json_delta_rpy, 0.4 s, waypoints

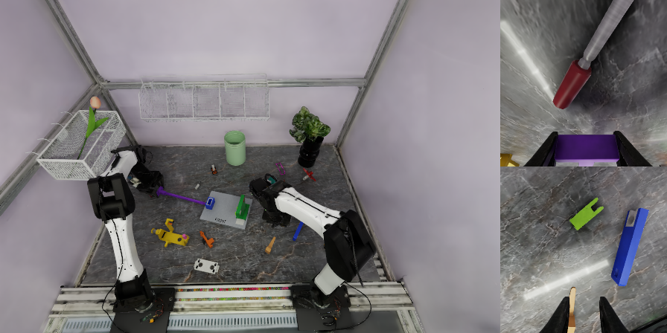R 248 -182 94, 15 -24 -96, -35 -92 18, 32. L 432 361 32, -9 -24 -97, 96 -27 -2, 50. Camera -117 -55 878, 63 -1 -77, -2 -100 0

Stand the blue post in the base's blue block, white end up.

{"right": {"position": {"x": 22.7, "y": -34.4, "z": -13.5}, "rotation": {"roll": 22.6, "pitch": 22.6, "yaw": -1.8}}, "left": {"position": {"x": -0.2, "y": 2.0, "z": 1.0}, "rotation": {"roll": -0.2, "pitch": -0.2, "yaw": 0.6}, "grip": 0.43}}
